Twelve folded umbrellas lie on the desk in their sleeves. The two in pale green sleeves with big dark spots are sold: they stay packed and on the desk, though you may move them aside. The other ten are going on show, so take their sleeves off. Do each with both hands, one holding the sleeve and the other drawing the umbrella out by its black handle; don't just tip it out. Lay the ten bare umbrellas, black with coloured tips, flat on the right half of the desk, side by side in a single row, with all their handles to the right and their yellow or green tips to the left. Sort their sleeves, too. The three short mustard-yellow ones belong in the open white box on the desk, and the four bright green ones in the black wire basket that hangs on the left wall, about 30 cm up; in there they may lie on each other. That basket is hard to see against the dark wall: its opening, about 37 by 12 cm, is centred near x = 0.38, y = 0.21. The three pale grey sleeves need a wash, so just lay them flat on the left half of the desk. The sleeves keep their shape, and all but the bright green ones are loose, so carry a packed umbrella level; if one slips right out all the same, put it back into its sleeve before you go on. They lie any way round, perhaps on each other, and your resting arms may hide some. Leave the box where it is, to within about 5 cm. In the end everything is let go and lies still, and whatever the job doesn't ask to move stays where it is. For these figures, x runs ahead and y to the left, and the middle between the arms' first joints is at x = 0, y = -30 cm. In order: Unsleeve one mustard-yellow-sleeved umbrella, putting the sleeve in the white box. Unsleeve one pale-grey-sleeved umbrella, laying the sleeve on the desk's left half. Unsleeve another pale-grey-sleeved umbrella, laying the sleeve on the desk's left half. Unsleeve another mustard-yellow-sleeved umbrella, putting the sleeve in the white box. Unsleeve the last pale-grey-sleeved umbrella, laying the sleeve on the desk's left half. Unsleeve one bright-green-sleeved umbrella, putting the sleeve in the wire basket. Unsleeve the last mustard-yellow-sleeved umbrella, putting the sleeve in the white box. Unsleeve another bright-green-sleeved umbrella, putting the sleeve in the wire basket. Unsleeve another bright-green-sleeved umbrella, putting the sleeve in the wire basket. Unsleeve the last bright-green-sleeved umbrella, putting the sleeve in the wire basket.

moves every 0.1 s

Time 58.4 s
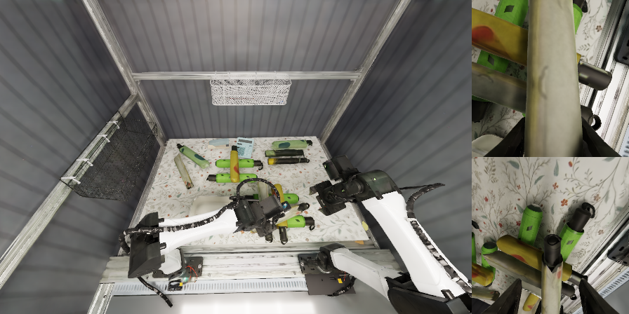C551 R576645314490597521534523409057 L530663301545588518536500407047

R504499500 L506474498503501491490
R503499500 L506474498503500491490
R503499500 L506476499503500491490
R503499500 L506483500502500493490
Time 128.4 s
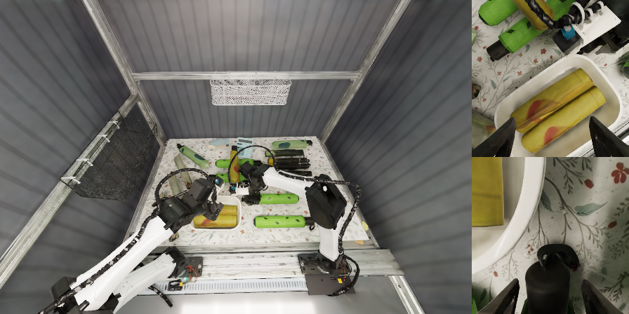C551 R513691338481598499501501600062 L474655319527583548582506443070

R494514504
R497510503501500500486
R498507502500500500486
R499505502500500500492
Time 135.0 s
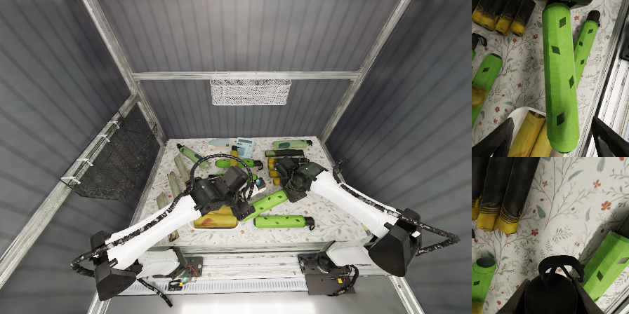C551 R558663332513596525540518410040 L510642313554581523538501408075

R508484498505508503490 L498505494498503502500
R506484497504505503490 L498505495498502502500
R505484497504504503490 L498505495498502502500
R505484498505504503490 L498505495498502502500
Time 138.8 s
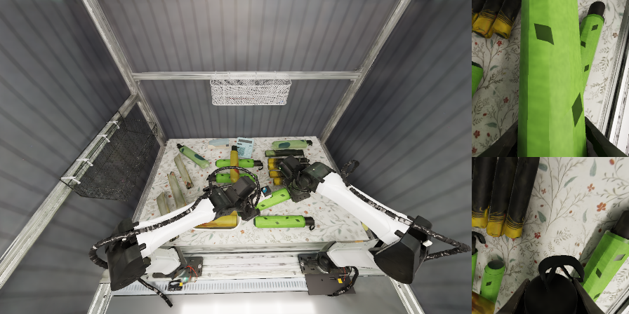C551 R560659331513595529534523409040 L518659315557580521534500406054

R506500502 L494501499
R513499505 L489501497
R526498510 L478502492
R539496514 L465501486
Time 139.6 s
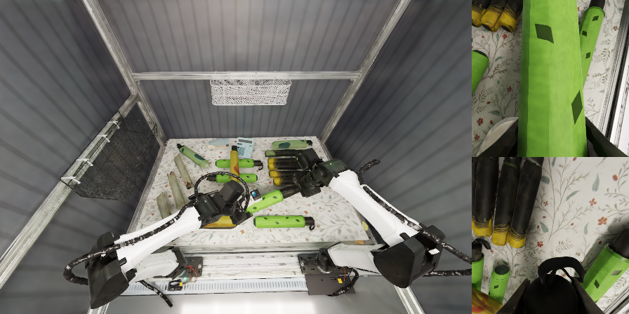C551 R572658336504596527533524409040 L508660312560577524535502406054

R555499517501502491490 L446505475496501505490
R555498518501501491490 L447505475496501505490
R554498519501501491490 L448505475495501504490
R544497517502500490490 L460504479495501504490
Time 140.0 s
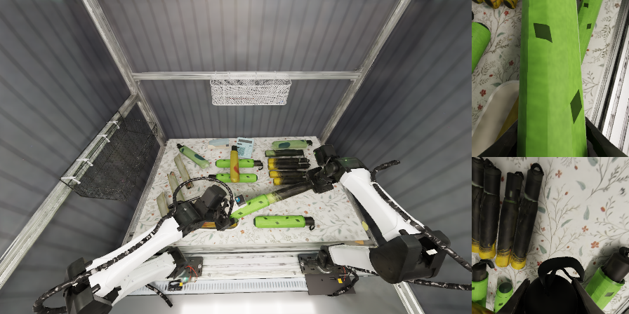C551 R587657340508596527529524407040 L493661307557579524538501407054

R530498515501497493490 L470502482497503502490
R518498513500495496490 L478500484498505500490
R516499513499495499490 L478500485499505500490
R515499513499497500490 L482497486500505499490
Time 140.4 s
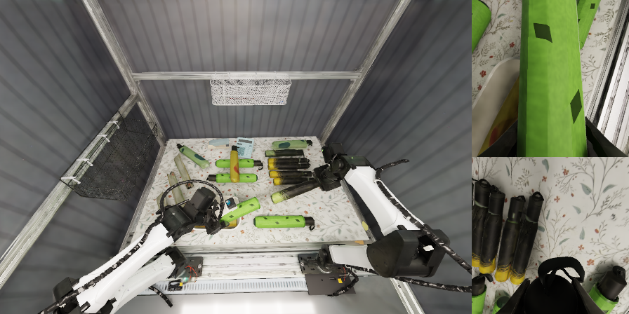C551 R594657342513595528531523408040 L485662305555581523539500408054

R511499511499497500490 L486496487500505499490
R507499510500496501490 L489497488500505499490
R505500508500497501490 L491498489500505499490
R506500508499497501490 L492498489500505498490
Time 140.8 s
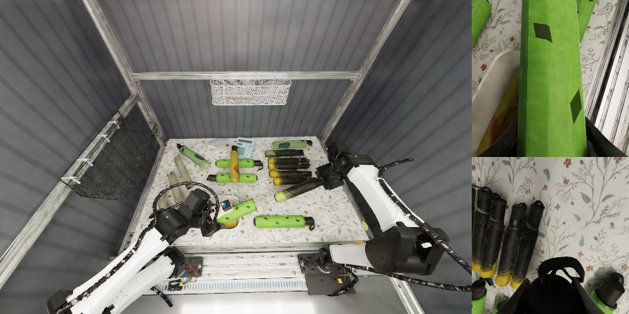C551 R598657344514595528532523408040 L481662302554581523538500408054

R506500509 L492497490500505498490
R506500509 L492496490500505498490
R504501507 L495496491500505498490
R501501506 L498497492500505498490
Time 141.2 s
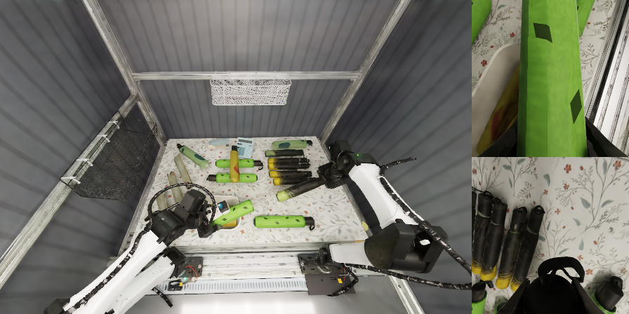C551 R600656345514595528532522408040 L478662302555581523538500408054

R499501506 L500497492500505498490
R499501506 L500496493500504498490
R499501505 L501495494500504498490
R499501505 L501495495500504498490
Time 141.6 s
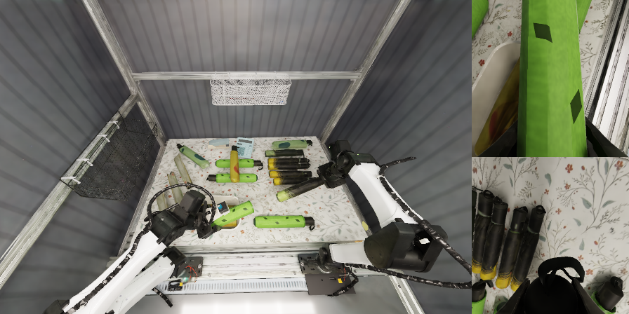C551 R600656345513595528533522408040 L478663301555581521537499407054

R499501504 L501496496500503498490
R499500502 L501496497
L501496499
L501497500
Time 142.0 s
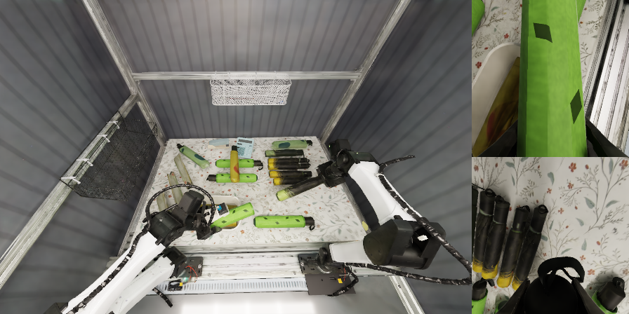C551 R600656346512595528534523409040 L478662300557580520535499406054

L501498501
L500498502
L500498502
L500497502
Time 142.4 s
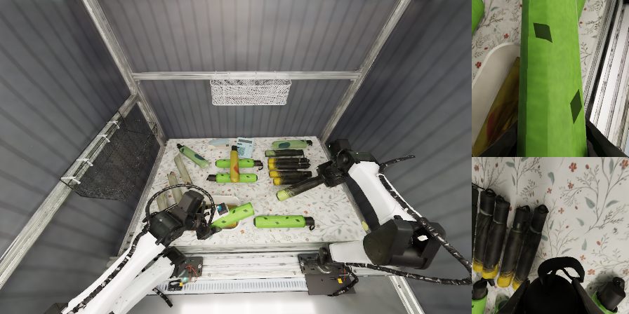C551 R600656346512595528534523409040 L478662300557580520535499406054

L501497501
L501497501
L501498501
hold
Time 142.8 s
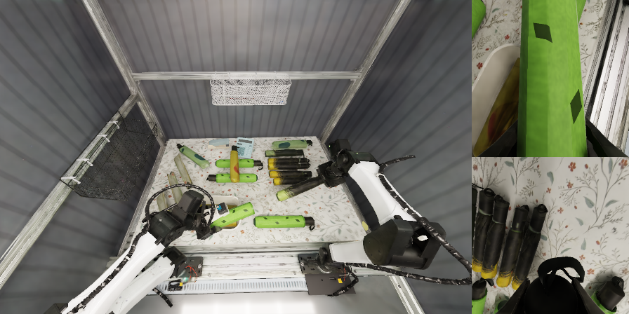C551 R600656346512595527534522409040 L478662300557580520535499406054

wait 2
R501502501500502500490 L494493506502496500490
R502505502499503500490 L487486512503493501490
R503507502498504500490 L479478519503488501490
R503508503497505500490 L473475523504486502490
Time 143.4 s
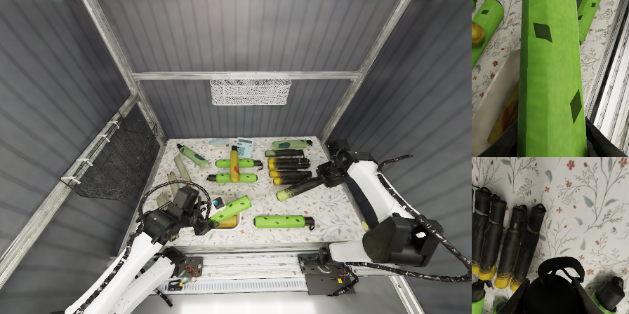C551 R600658346512596525533520408040 L475656304556578528543502410054

R503507503498505500490 L472477521503487503490
R504506503498506499490 L472479519502488504490
R504507502497507499490 L472479519501488504490
R505508503497508499490 L471480520501487504490
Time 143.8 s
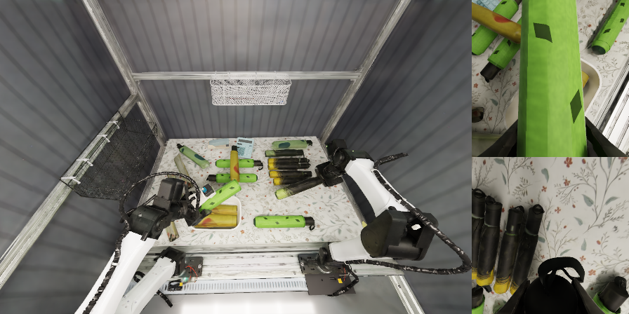C551 R600660347512597522530518406040 L466646312550577541557507418054

R504507501497506499490 L479489513500491503490
R504507500497506499490 L480489512500491504490
R505507500497507499490 L478486514500490504490
R505508501496508499490 L472479521501486504490
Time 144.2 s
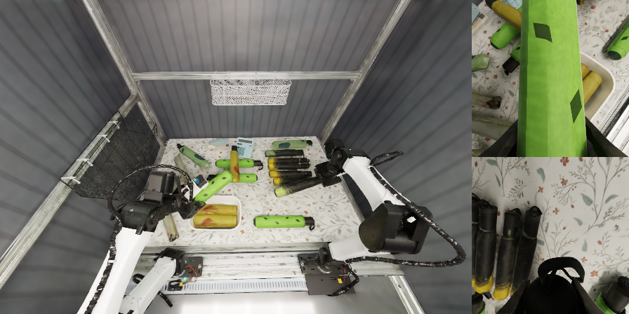C551 R601663348512597519525515405040 L460639318543576548566509426054

R505507499497506499490 L478486516501490504490
R505507499497506499490 L478487515501490504490
R505507499497507498490 L476487515500489505490
R506510500495508499490 L470480521501485505490
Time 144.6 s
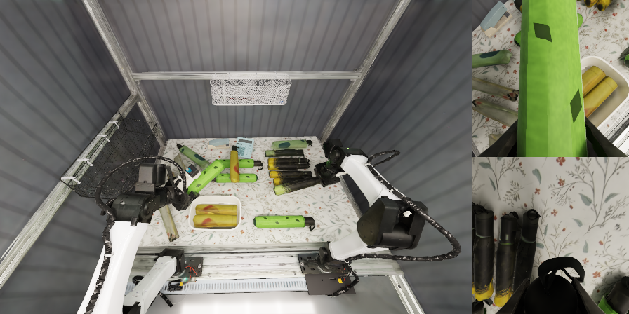C551 R601665349513598516521513403040 L454632323536576555574512434054

R505508499496506499490 L477485516501489504490
R505508498496506499490 L477487516500488504490
R505507497496507499490 L474487517499487504490
R505510498495507499490 L469478521500484504490
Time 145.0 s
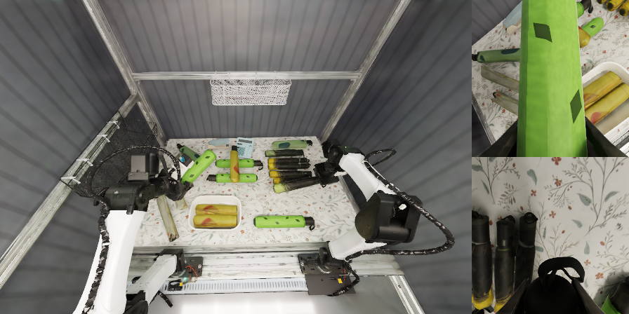C551 R602667350513598513517510402040 L447626330527576559580516443054

R504508498496506499490 L476484516501487503490
R504509497496506498490 L476487516500486503490
R505509497496506499490 L474487516499485503490
R505512498495507499490 L468479523500482504490
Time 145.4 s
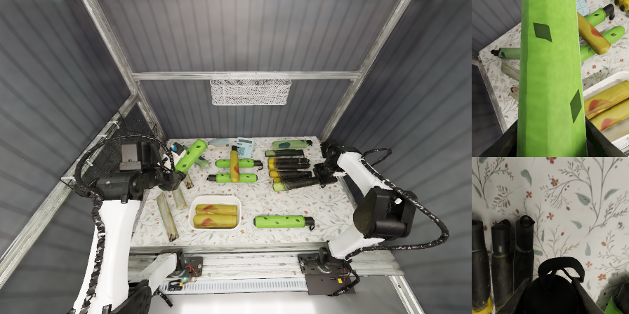C551 R603670351513599509512508401040 L441618336518575564586519453054

R504510498495506499490 L475485517500486504490
R504509497496506499490 L474487515499486504490
R504509497496505499490 L472486516498485504490
R504511497496505499490 L467480522499482504490
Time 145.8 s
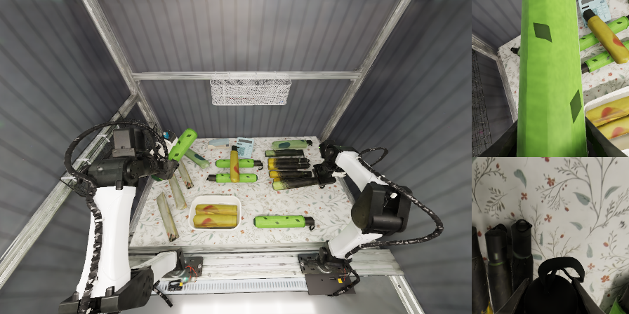C551 R603673352513599506508505400040 L434611342508574567591523464054

R504509497496505499490 L474487516499485503490
R503510497497504499490 L470491512498486503490
R504509498497504499490 L465491510497485503490
R504511498497504499490 L458486515498483503490
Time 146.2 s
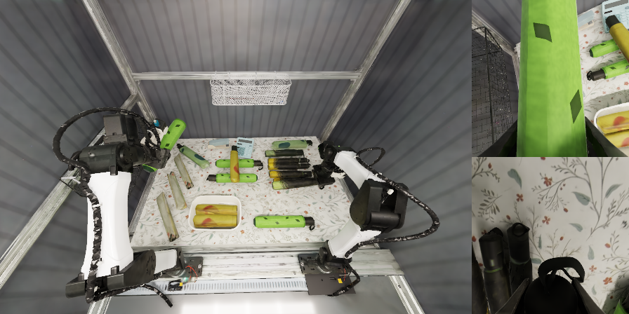C551 R604675352513599503505502400040 L426604347497573568594526477054

R503514497497504499490 L455490514498485503490
R503514497497504499490 L452496509497487502490
R502514496497504499490 L451500504497489501490
R502516494496503499490 L453500504497491501490
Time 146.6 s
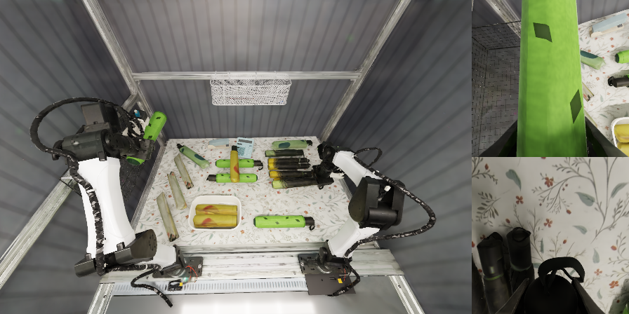C551 R604678353513599503503502400040 L411600351486573567596527491054

R502518493496503499490 L456500505497494500490
R502518491496502499490 L463500505497496500490
R502519490496502499490 L462508505497496500490
R502520490496502499490 L462515504496496499490
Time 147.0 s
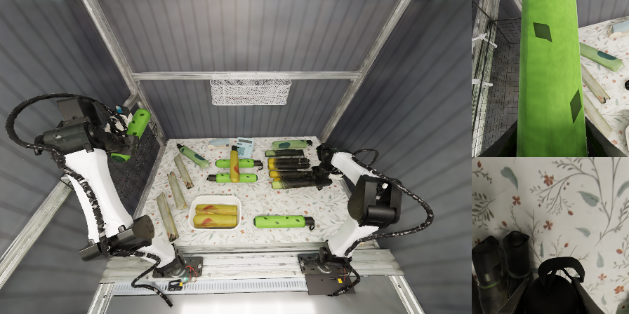C551 R604681353512599502502502400040 L397598352480573566596527499054

R501517491496502499490 L470516503496497499490
R501518491496502499490 L474525504496498500490
R501519491497501499490 L479533504497500500490
R501521491497501499490 L480540504
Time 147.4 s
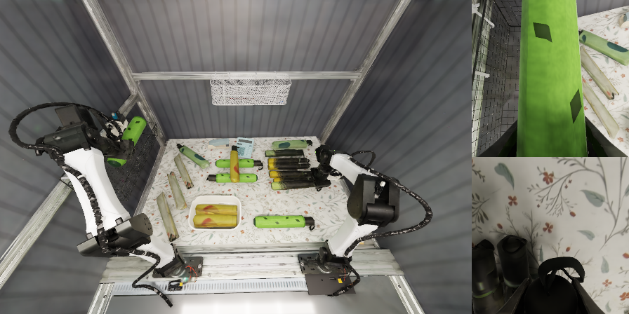C551 R604685353512599502502502400040 L390608352481578560597524500054

R501521490496501499490 L480534504500500502490
R501517492497501499490 L485516506503501504490
R501515492497501499490 L487508506505501505490
R501514491497501499490 L488508505505501505490
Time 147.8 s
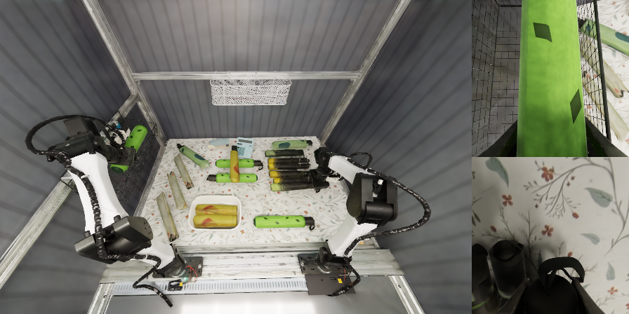C551 R604688354512599503502502400040 L386617352481579559597524499054

R501515490496501499490 L489513502503500504490
R501514489496501499490 L491510502502500503490
R501513489496501499490 L491508502502500503490
R501512489496501499490 L493509501
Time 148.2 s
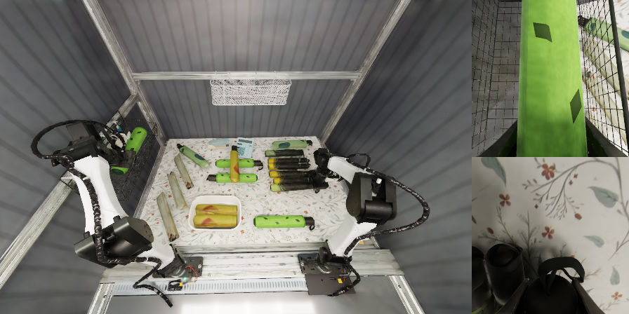C551 R604690354512599503502503400040 L384620353480578559597525500054

R501512489496501499490 L494510500
R501512488496501499490 L495510499
R501512488495501499490 L495509499
R501512488495501499490 L495508499
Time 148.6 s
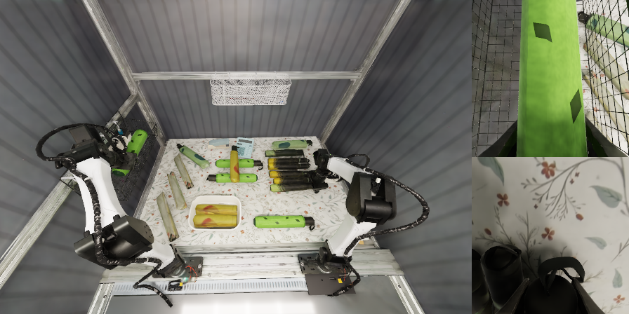C551 R604691354512599503502502400040 L383624353480578559597525500054

R501511489496501499490 L495506499
R501509489496501499490 L496503499
R501508489496501499490 L497501499
R501508488496501499490 L497500499
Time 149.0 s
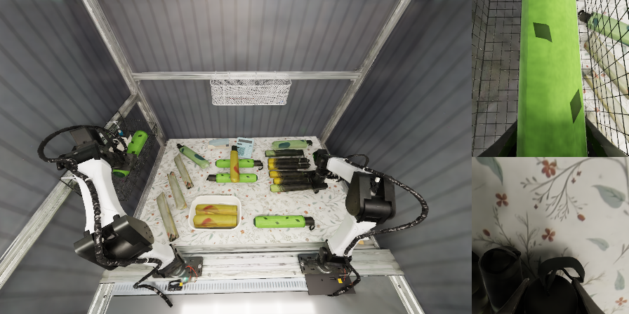C551 R604692354512599503502502400040 L383625353480578559597525500054

R501508488496501499490 L498500499
R501507489496501499490 L498500499
R502504493497501498490
R502503494497500498490
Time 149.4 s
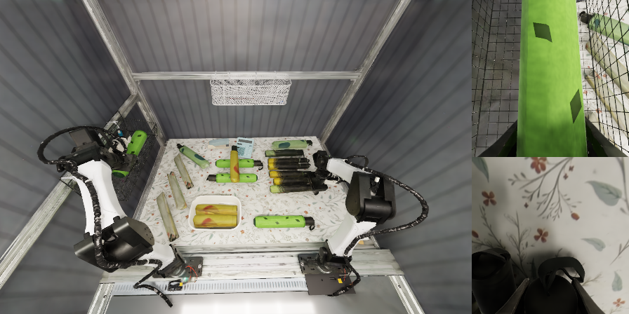C551 R604693353511599501500501400040 L382625353479577560596527500054

R502502494497500498490
R502502495498500498490
R502502495498500498490
R503502496498499498490
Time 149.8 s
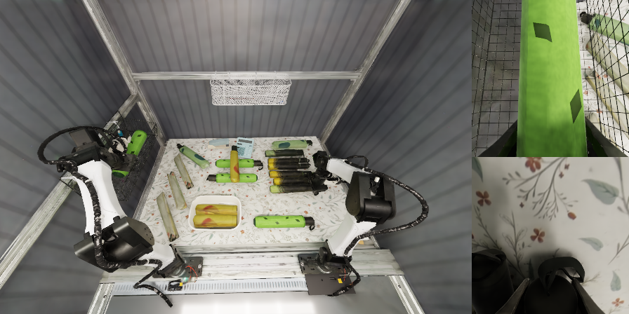C551 R604693352511599500499500400040 L382625353479577560596527500054

R503501497498499498490
R503501498
R503501498
R503500498
R503500498
R503500498
R503500498
R503500498
R503499499
R503499500
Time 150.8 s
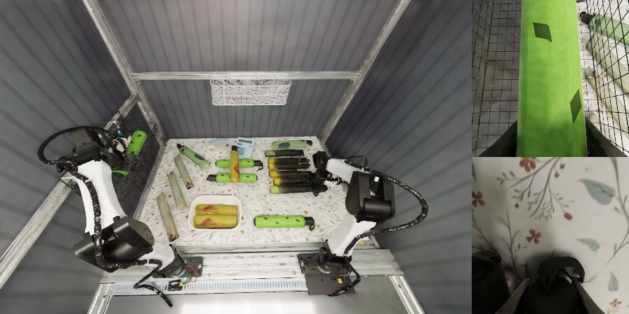C551 R604694351511599499499499400040 L382625353479577560596527500054

R502499500
R502499501
R502499502
R502499502
